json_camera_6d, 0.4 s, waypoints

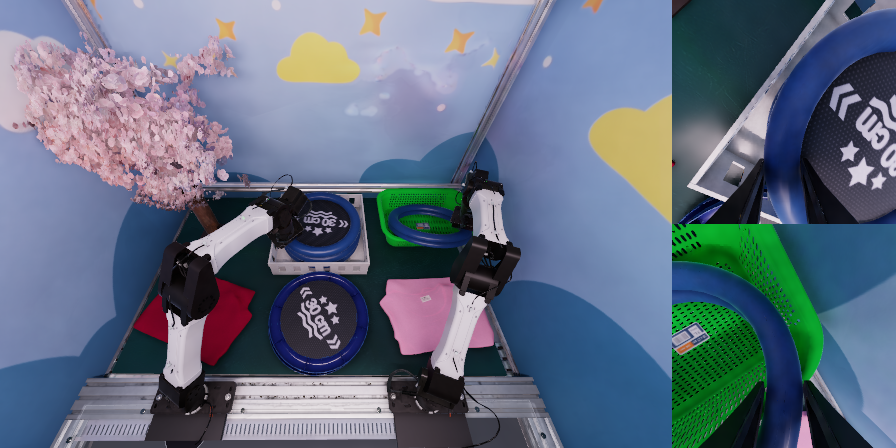R 465 18 859, 35 47 81, 83 25 -50, 43. L -165 49 836, -8 32 95, 77 -58 26, 38. Camera 795, 1 -63 -77
{"right": {"position": [0.465, 0.018, 0.859], "rotation": [0.439, -0.847, 0.299, 0.829, 0.254, -0.498], "gripper": 0.043}, "left": {"position": [-0.165, 0.049, 0.836], "rotation": [-0.632, -0.749, 0.199, 0.771, -0.583, 0.257], "gripper": 0.038}}

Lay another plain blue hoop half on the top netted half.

{"right": {"position": [0.465, 0.018, 0.858], "rotation": [0.440, -0.847, 0.298, 0.828, 0.254, -0.501], "gripper": 0.018}, "left": {"position": [-0.165, 0.049, 0.834], "rotation": [-0.629, -0.752, 0.199, 0.774, -0.581, 0.251], "gripper": 0.058}}
